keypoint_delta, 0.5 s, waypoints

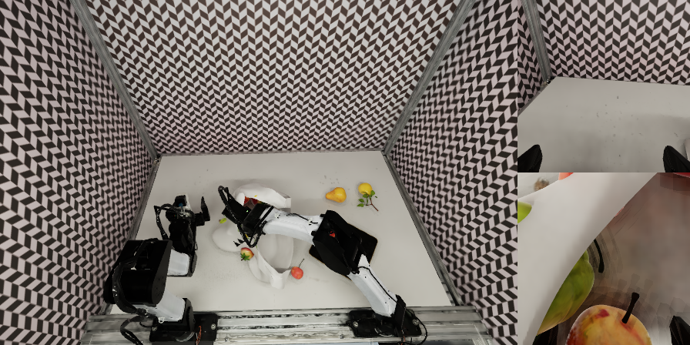R -68 864 419, -18 92 34, 80 -6 60, 83. L -265 747 476, -14 10 99, 99 -1 14, 92. Camera 889, -1 77 63, 100 2 0

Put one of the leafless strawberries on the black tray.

R499501501551496536454502464 L500500500
